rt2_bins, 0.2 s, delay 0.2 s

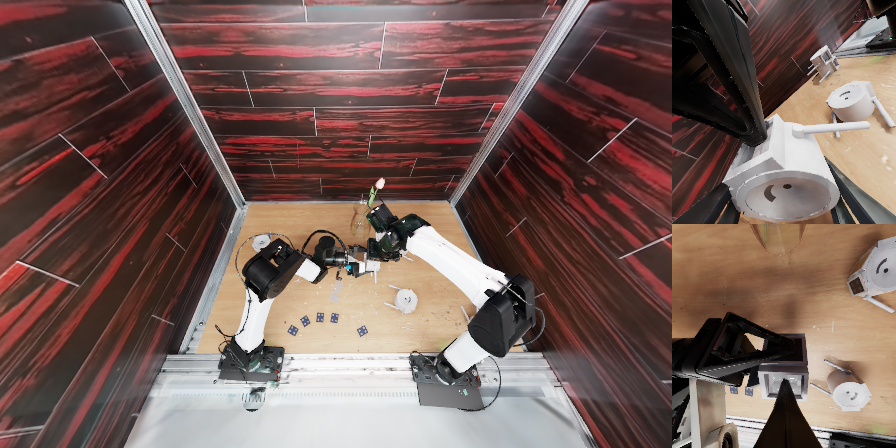R 306 -90 166, 22 16 -96, -1 -99 -16, 0. L 317 -81 116, 3 -100 -6, -74 2 -68, 72. Camera -58 26 795, 63 4 -78, 5 -100 -1

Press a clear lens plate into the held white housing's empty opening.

0 129 128 123 128 128 128 255 128 128 128 128 128 128 171
